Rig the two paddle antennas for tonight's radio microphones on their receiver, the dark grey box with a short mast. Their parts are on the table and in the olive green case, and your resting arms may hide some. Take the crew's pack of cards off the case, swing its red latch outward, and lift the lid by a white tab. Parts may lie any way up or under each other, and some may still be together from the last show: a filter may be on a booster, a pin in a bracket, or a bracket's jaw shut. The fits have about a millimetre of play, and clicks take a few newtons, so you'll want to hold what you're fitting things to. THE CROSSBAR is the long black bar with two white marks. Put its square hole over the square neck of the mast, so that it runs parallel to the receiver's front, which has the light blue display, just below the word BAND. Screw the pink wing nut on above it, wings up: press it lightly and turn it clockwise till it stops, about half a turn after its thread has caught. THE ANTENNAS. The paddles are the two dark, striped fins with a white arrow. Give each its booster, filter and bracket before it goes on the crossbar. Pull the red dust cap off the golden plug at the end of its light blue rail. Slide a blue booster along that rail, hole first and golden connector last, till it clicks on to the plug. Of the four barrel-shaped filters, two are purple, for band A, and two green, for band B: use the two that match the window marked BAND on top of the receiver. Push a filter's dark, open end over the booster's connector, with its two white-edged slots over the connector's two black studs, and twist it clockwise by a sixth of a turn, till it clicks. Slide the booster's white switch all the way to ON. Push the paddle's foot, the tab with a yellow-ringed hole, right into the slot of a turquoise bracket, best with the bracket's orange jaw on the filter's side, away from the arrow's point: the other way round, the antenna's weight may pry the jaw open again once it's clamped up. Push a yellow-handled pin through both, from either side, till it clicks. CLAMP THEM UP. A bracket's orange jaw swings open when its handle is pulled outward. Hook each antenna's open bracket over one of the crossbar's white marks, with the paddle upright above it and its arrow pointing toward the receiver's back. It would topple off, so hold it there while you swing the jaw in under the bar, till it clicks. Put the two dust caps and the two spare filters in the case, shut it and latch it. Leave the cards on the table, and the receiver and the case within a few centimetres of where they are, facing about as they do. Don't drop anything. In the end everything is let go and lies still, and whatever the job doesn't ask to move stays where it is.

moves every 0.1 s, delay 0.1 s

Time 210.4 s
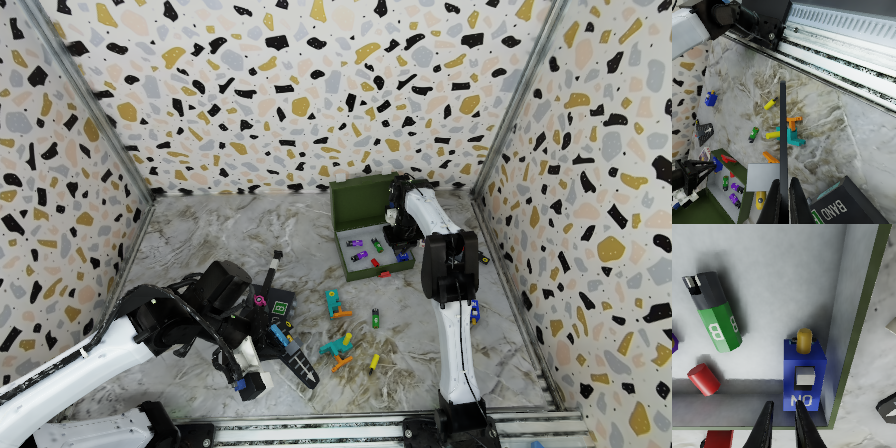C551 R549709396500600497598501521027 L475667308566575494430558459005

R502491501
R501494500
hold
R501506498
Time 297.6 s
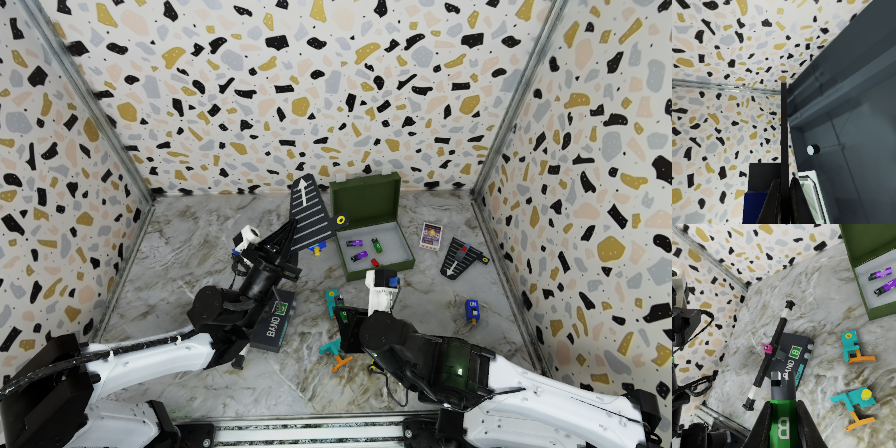C551 R503652323444544570576561522017 L484621351549450572449417478005

R483434485500496527490
R483432493499497528490
R487446503500498521490
R489463506500498515490
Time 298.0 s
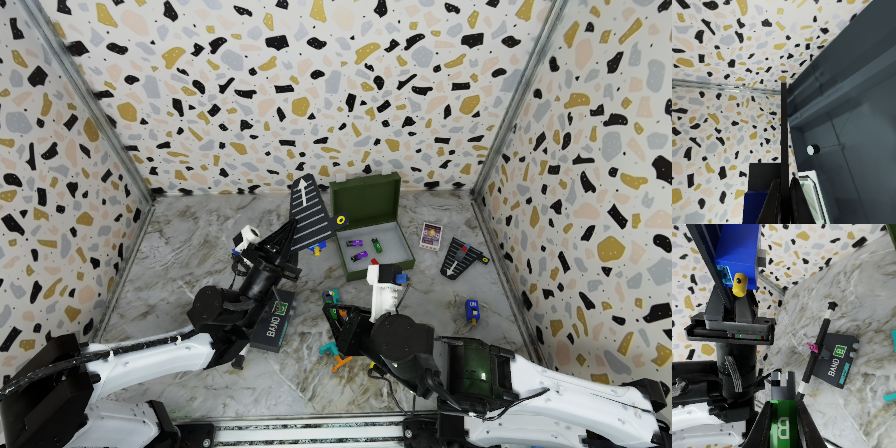C551 R498635318432530567559576525017 L484621351549450572449417478005

R491478509500498509490
R491484508500498507490
R491483507501497507490
R492480506502497507490
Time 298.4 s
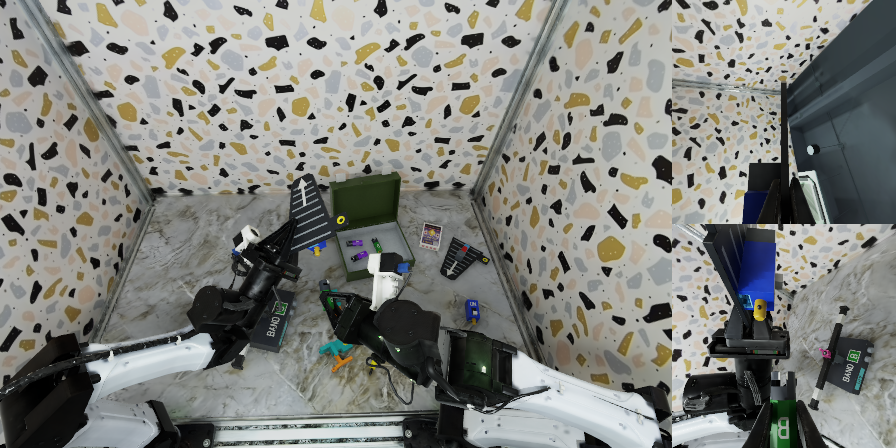C551 R497633321431529567556579524017 L484621351549450572449417478005

R493478506502497507490
R494478503503498507490
R494479501503498506490
R494481500503498506490
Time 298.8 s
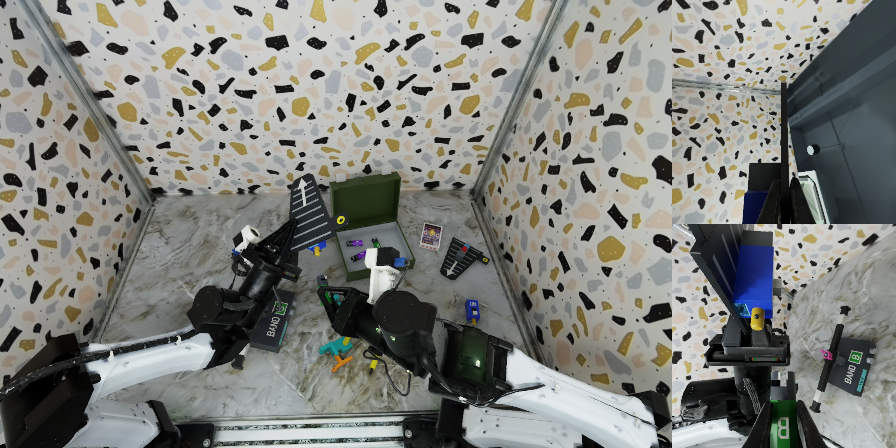C551 R496632323431529566555580523017 L484621351549450572449417478005

R494481500503498506490
R495482500503498506490
R496482500503498505490
R497484501503499505490
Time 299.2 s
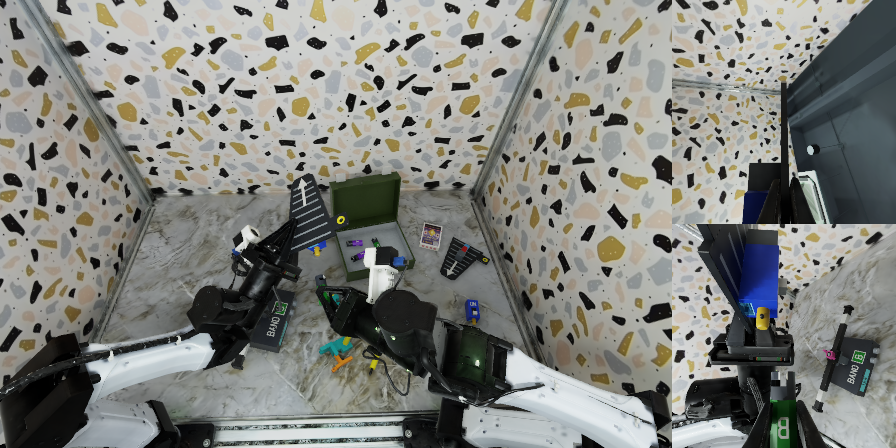C551 R496631323430527566554581524017 L484621351549450572449417478005

R498488501502499503490
R499495501
hold
hold
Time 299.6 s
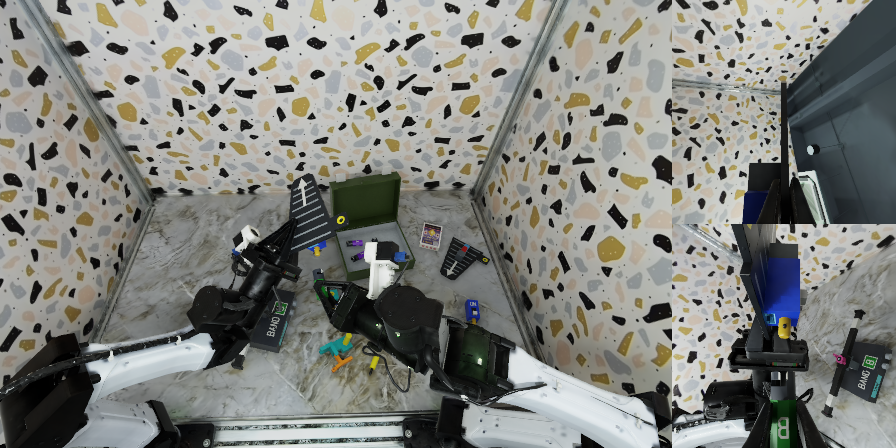C551 R495627323428523565550582526017 L484621351549450572449417478005

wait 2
R500499503498504501490
R501496505496508502490
R501495508496508502490
R503498510497507501490
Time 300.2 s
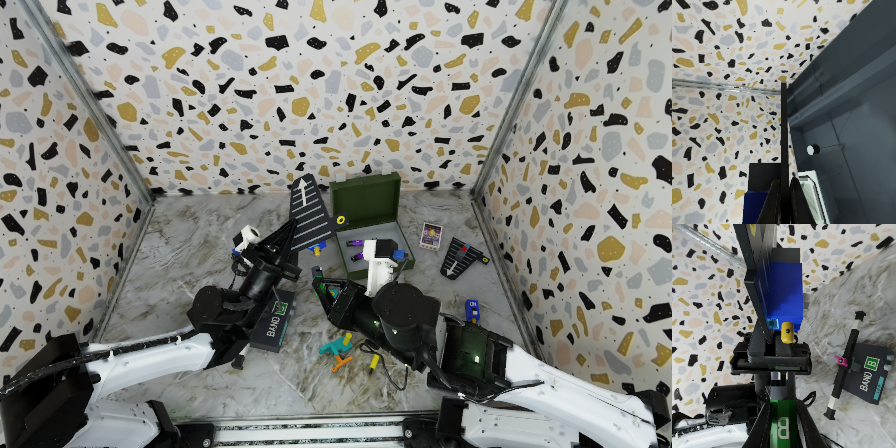C551 R494626324429523567550583524017 L484621351549450572449417478005

R504502509498505499490
R504504510498504499490
R503503511498503499490
R502502509
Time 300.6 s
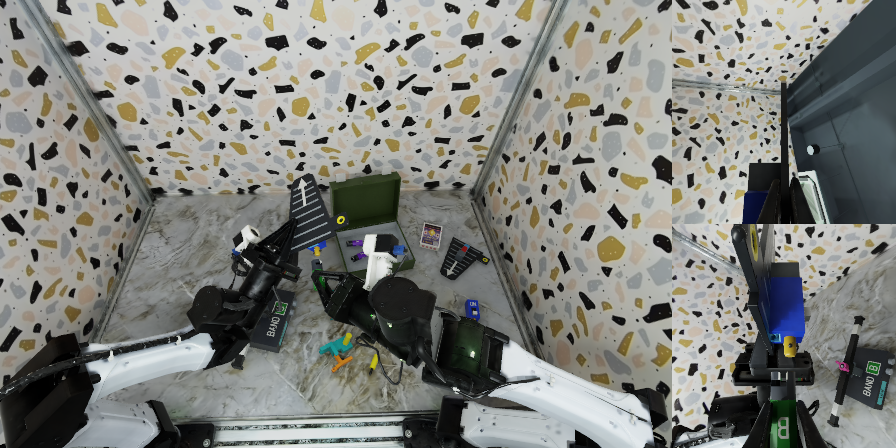C551 R494625327432523569550584521017 L484621351549450572449417478005

R500502504
hold
R500502499
R500502499
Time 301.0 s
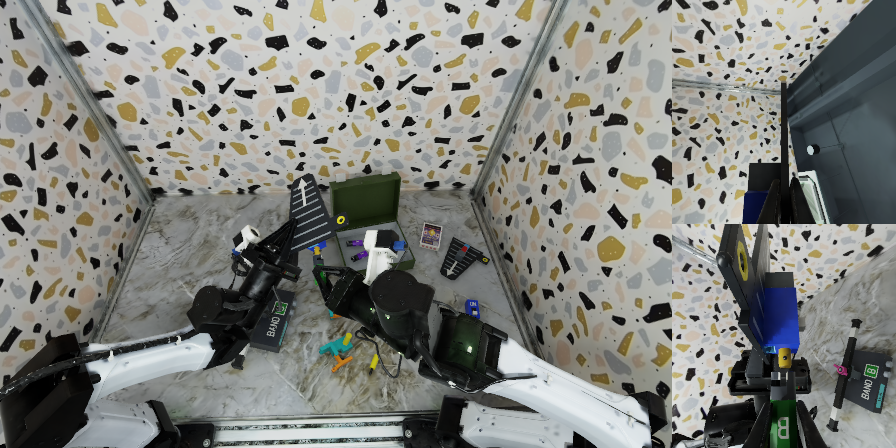C551 R495625329433524570551584520017 L484621351549450572449417478005

hold
hold
hold
hold
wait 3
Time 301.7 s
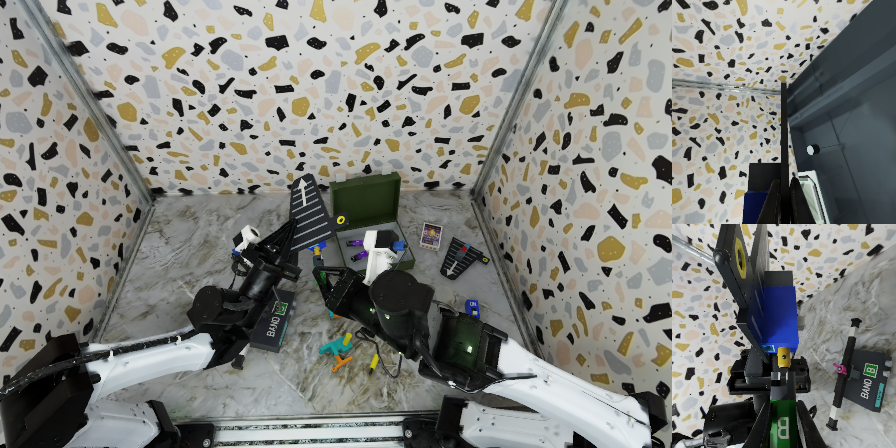C551 R495625328433524570551584520017 L484621351549450572449417478005

hold
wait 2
R502500501500499499490
R503500501499498499490
R503500501
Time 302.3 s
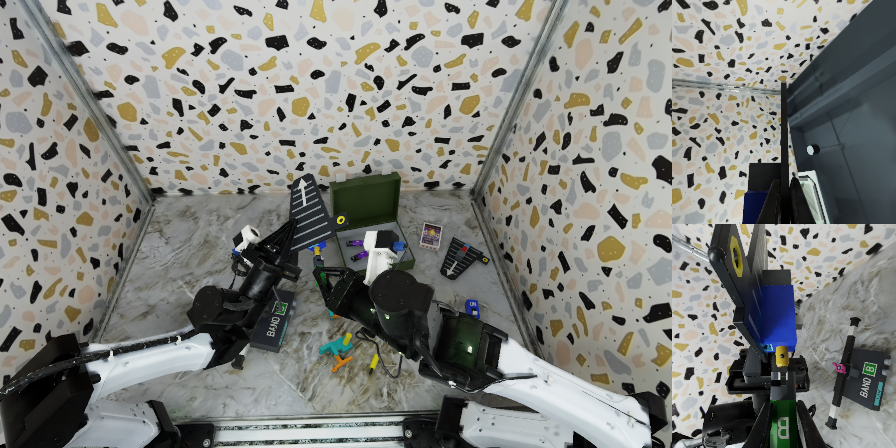C551 R495626328432525569551584519017 L484621351549450572449417478005

hold
R500500500
R500500501
R501499503
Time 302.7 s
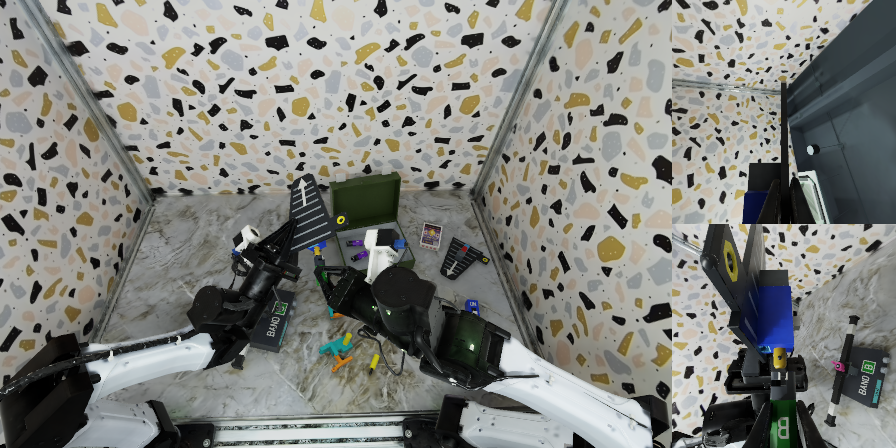C551 R495626329432526568551584519017 L484621351549450572449417478005

R500499503
R500499503
R499499503
R499500503
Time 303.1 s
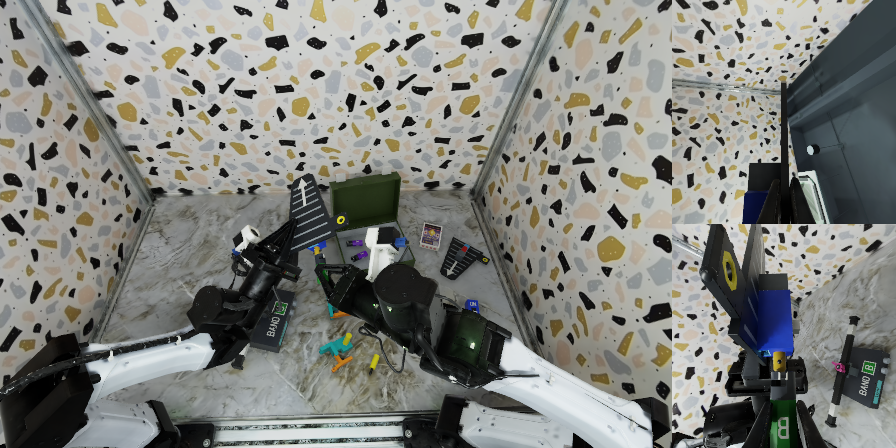C551 R495625329432526568551584519017 L484621351549450572449417478005

R499499504
R499499503
R499499503
R499499503
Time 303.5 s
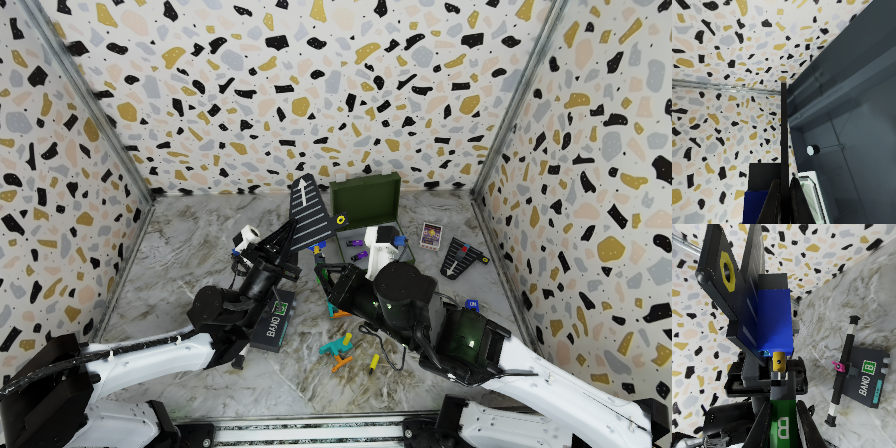C551 R495626330431527568551584519017 L484621352548450572449417478005

R500499502
R500499502
R500499502
R500499502
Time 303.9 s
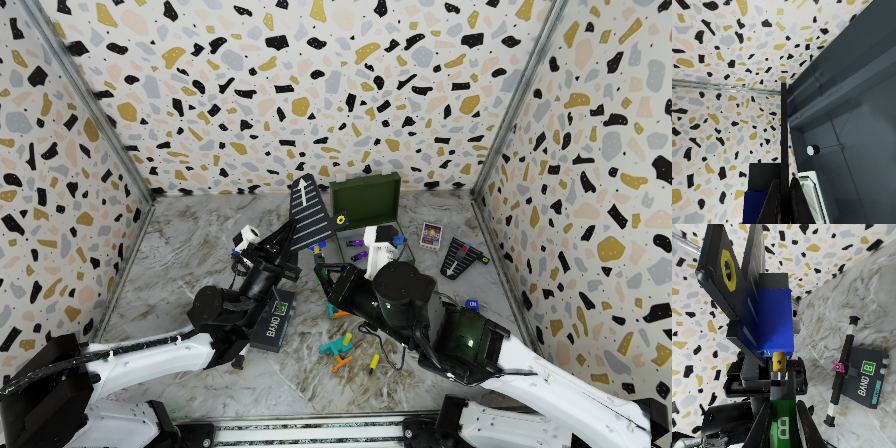C551 R495626330431527567552583519017 L484621352548450572449417478005

R500499502
hold
hold
R501500497
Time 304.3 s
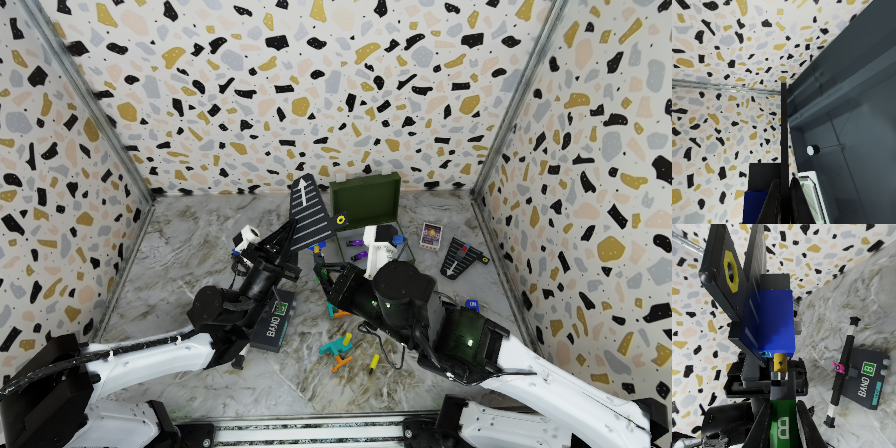C551 R495625330431526568551583520017 L484621352548450572449417478005

R502501494
R502502492
R503501494
R503501495
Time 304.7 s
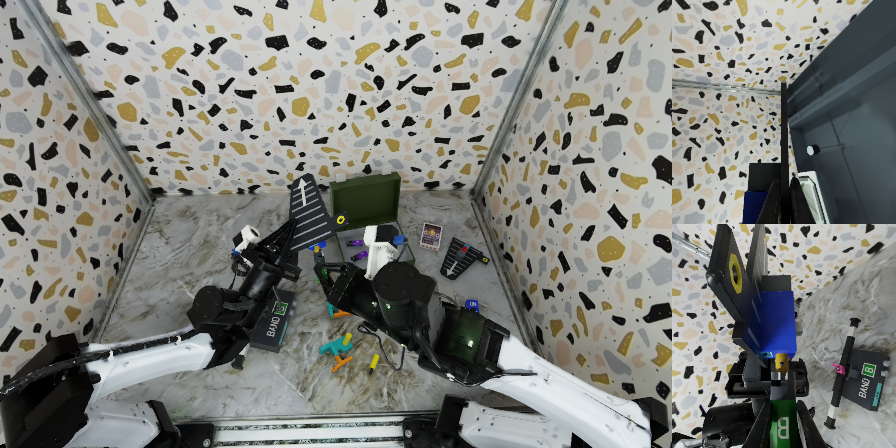C551 R495625330432526568551583520017 L484621352548450572449417478005

R502502496
R502502495
R502502495
R502502496
R501502497
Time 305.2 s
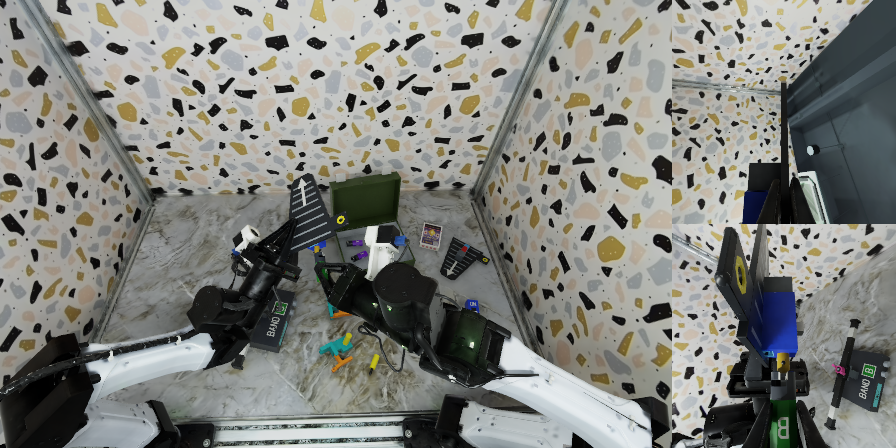C551 R495625330432525569551583520017 L484621352548450572449417478005

R501502498
R501502500
R500502501
R500502501
R499502501
R498502502
R498502503
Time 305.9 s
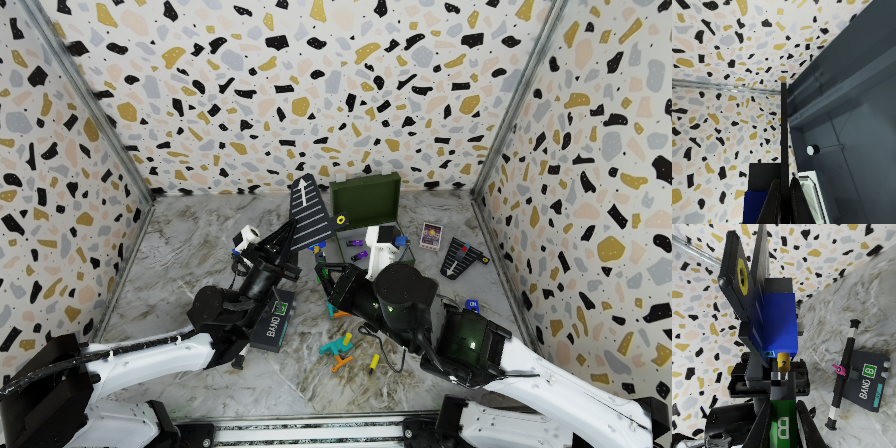C551 R495624330432525569551584520017 L484621351549450572449417478005

R498502503
R498502502
R498502502
R498501502
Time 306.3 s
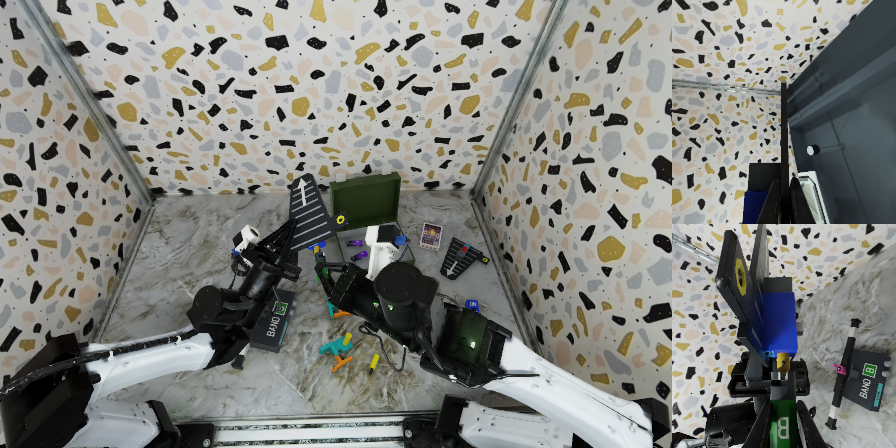C551 R495625330432525568551584520017 L484621352548450572449417478005

R499501502
hold
hold
hold
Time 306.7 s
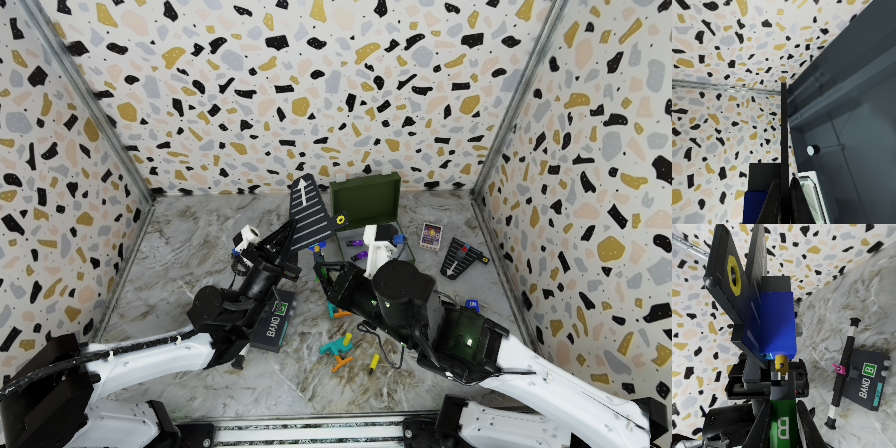C551 R495625330431526568551584520017 L484621352548450572449417478005

hold
R501499500
R500499501
R500499502
R500499502
R500499502
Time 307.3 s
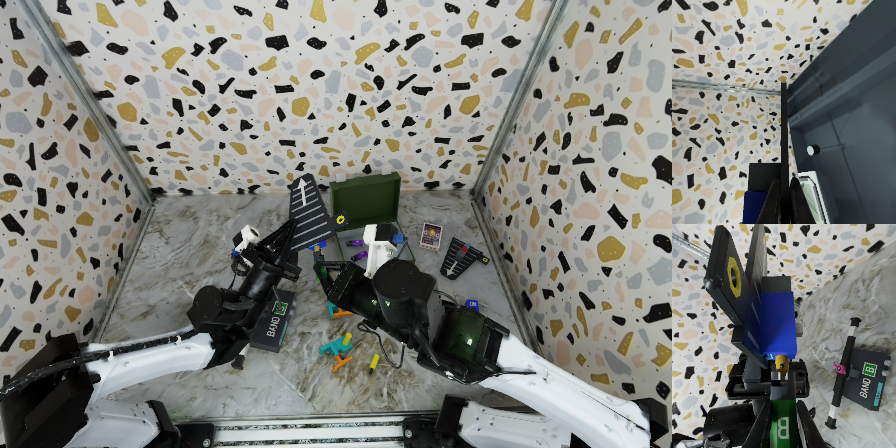C551 R495625330431526568551584520017 L484621352548450572449417478005

R500499502
R500499502
hold
hold
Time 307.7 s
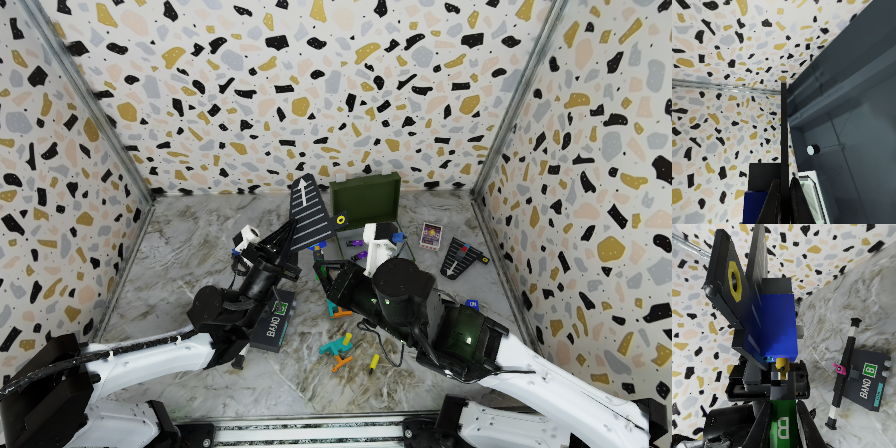C551 R495625331431526568551584520017 L484621352549450572449417478005

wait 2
R500499502 L500500499
R501499504
R501499505 L501500499
R501499505 L501500499500501500496
R501499505 L501500499
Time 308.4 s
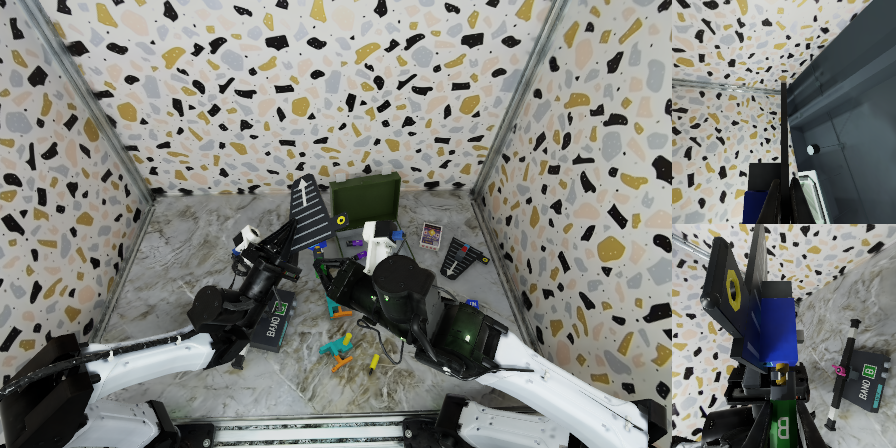C551 R495625332431526567551583520017 L484621351549450572449417478005

R500499506 L501500499
R500499507 L502500499
R501499509 L502500498501502500496
R501499508 L503500498
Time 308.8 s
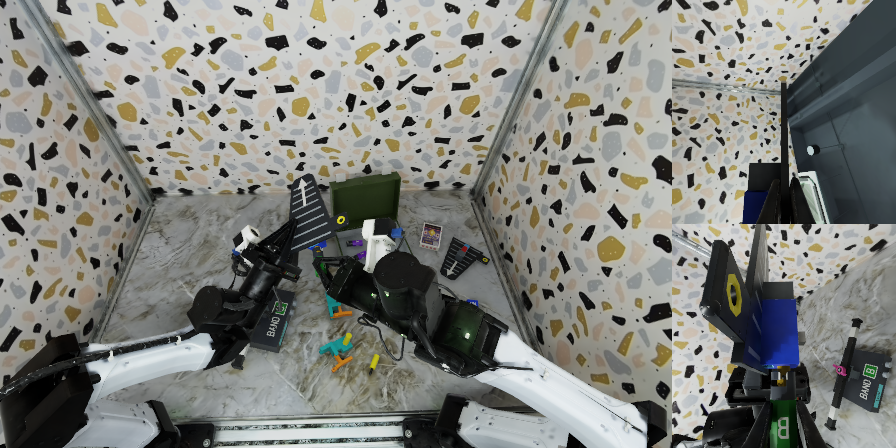C551 R494625332430527566551584520017 L484621352548451572449417478005

R502499507 L503500498
R501500504 L502500498
R501500504 L502500498
R501500504 L502500498
R501500504 L502500498
R501500504 L502500498
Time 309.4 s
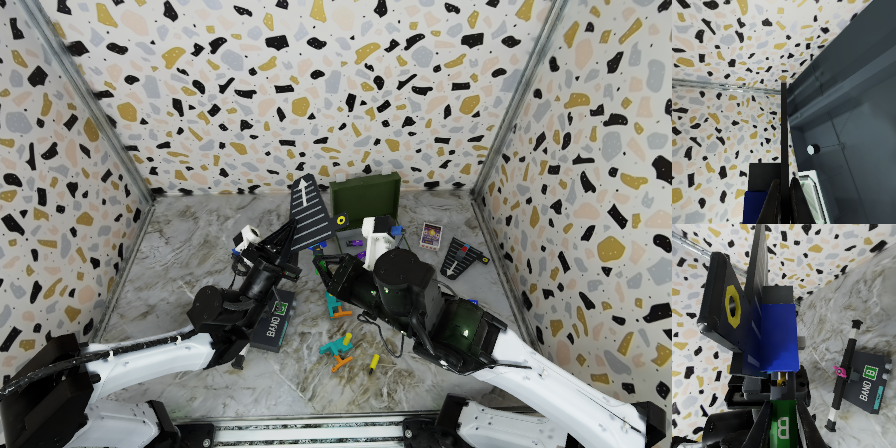C551 R494624333430527567551584520017 L484621351549450572449417478005

R501500504 L502500498
R502500504 L502500498
R502500503 L502500498
R502500503 L502500497
R502500503 L502500497
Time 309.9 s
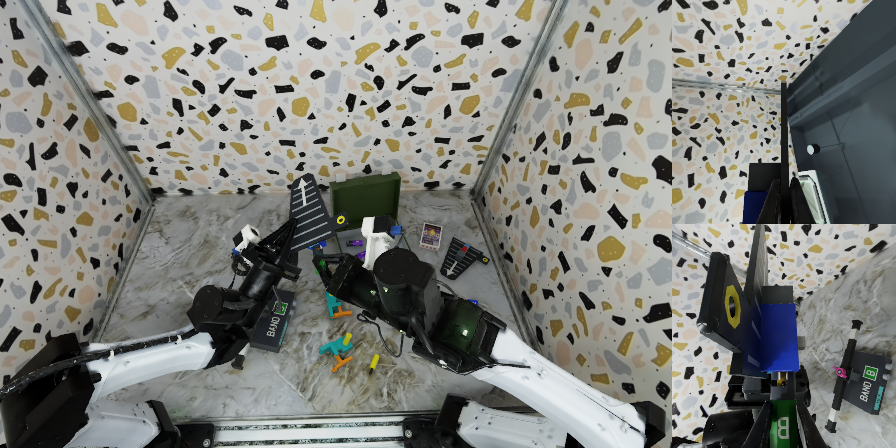C551 R494625333430527567551584520017 L484621352549450572449417478005

R502500503 L502500498
R502500502 L502500498
R502500502 L502500498
R501500502 L502500498
R501500502 L502500498
